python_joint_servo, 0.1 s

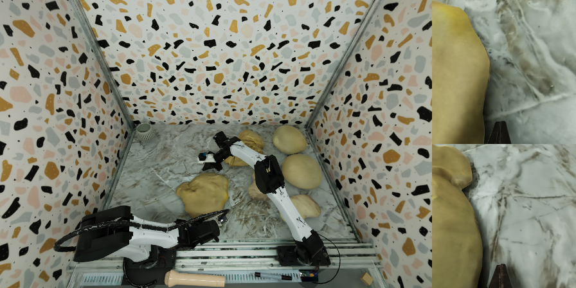R joints 32 157 137 -53 -47 -70, 412 102 15, -23 72 -66, 94 33 2, 0. L joints -76 76 19 -3 -27 -3, 132 75 20, 55 -34 -77, -80 -47 -36, 0. Camera -127 62 878, 64 -2 -77, -1 -100 2
right.servo_j([0.564, 2.747, 2.383, -0.928, -0.819, -1.226])
right.gripper.move(0.000)
left.servo_j([-1.330, 1.325, 0.336, -0.044, -0.476, -0.048])
left.gripper.move(0.000)

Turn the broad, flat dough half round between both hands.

right.servo_j([0.563, 2.739, 2.380, -0.919, -0.816, -1.225])
left.servo_j([-1.326, 1.326, 0.338, -0.057, -0.476, -0.044])
